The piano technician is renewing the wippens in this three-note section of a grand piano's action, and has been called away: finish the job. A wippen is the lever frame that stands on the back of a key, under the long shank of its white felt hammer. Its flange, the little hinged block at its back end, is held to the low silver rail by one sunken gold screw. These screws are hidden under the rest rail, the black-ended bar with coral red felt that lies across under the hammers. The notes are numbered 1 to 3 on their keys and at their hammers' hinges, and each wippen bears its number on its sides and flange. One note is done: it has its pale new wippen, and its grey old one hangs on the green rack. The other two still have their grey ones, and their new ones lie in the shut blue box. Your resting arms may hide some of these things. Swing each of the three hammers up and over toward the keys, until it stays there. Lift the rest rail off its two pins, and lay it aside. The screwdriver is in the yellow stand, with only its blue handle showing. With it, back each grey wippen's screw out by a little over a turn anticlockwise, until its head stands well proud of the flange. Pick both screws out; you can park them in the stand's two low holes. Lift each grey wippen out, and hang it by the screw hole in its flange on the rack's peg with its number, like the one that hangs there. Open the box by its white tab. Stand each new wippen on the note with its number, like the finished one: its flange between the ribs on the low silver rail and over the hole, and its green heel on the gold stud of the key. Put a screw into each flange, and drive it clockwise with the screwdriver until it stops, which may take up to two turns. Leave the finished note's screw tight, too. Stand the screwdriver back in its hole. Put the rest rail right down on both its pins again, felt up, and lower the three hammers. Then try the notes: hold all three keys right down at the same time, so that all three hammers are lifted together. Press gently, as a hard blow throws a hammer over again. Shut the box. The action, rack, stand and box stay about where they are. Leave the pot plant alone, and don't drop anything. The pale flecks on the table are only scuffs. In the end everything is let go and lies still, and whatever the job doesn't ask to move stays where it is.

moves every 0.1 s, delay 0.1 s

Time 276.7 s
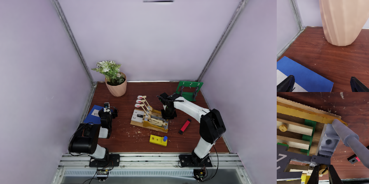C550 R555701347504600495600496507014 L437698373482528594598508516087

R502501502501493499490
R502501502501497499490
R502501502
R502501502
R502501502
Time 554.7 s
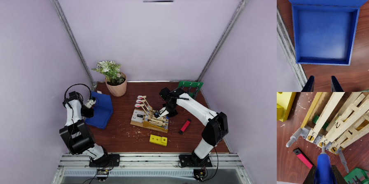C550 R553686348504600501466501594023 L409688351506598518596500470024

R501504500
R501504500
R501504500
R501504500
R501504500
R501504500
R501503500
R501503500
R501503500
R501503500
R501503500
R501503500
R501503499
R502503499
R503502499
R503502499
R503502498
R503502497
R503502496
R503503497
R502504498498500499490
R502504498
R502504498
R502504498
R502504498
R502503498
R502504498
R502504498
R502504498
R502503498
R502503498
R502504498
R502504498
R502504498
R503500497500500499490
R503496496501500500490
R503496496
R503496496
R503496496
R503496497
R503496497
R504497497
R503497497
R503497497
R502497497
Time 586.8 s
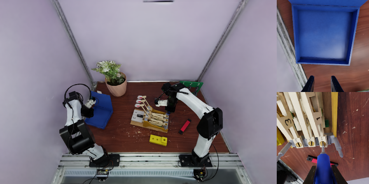C550 R557685356503600497536502593023 L410688351506598518596500470024

R499500502
R499501502
R500501502
R499501502
R499502502
R499502503
R499502503
R499502504
R499502504
R499502504
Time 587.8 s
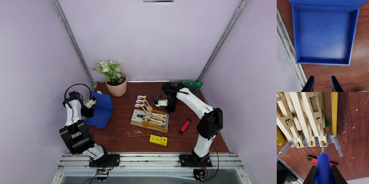C550 R556685356503600497536502593023 L410688351506598518596500470024

R499503503
R499503503
R499503503
R499502503
R500501502
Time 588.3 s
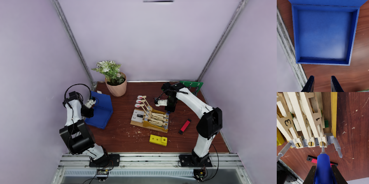C550 R556685356503600497536502593023 L410688351506598518596500470024

hold
hold
hold
hold
hold
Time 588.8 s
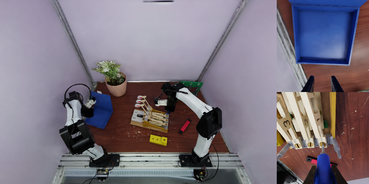C550 R556685357503600497536501593023 L410688351506598518596500470024

hold
hold
hold
hold
R500500499501519500490
R500500499501538500490
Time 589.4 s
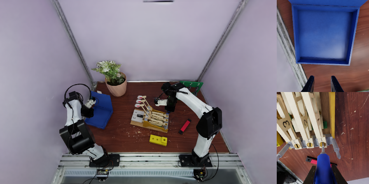C550 R556685357503600498537501593023 L410688351506598518596500470024

R500500499501554499490
R501500499501562499490
R501500499501566499490
R501500500501569499490
R502500500501570499490
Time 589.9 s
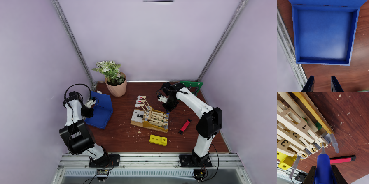C550 R556685357503600498583499556023 L410688351506598518596500470024

R502500499501571500490
R501500499500552500490
R501500499500533500490
R500500499500518500490
R500500498500510500490
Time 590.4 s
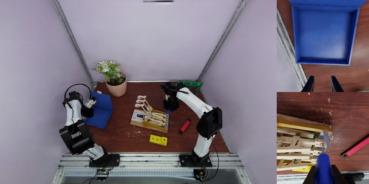C550 R556685357502600497600498497023 L410688351506598518596500470024

R500500498500506500490
R500500498500504500490
hold
hold
hold
